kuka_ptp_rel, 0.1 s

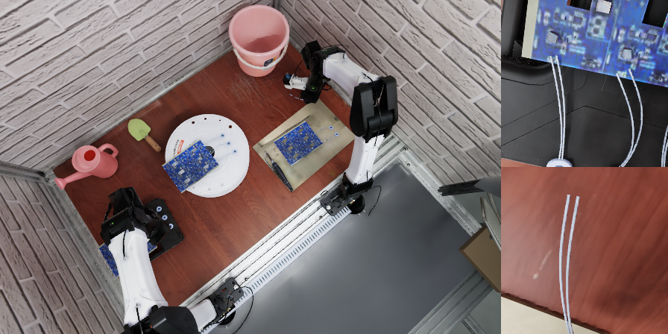R joints -19 119 90 -60 0 -47, 371 -439 41, -1 0 -100, 45 -89 0, 16. L joints -6 101 80 -70 -5 -108, 314 284 110, -1 8 -100, 98 20 0, 36. Camera 145 41 918, 17 -14 -98, -63 -78 0

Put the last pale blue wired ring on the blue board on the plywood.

R: PTP_REL {A1 -0.92, A2 -1.54, A3 -2.22, A4 0.66, A5 -0.39, A6 -4.92}
R: GRIP(11.5)
L: GRIP(35.5)
